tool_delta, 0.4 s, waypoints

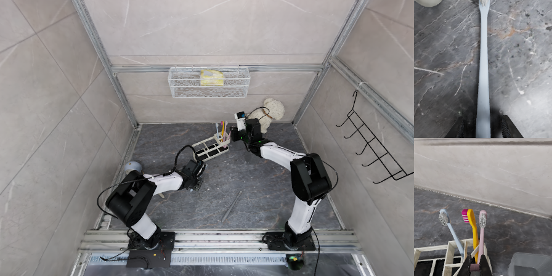R 136 677 647, -45 37 81, 89 15 42, 9. L -67 860 414, 19 91 38, 89 0 -46, 33. Camera 877, 0 76 65, 100 1 0

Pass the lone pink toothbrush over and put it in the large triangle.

R491503504501502504491 L498500501500500501501
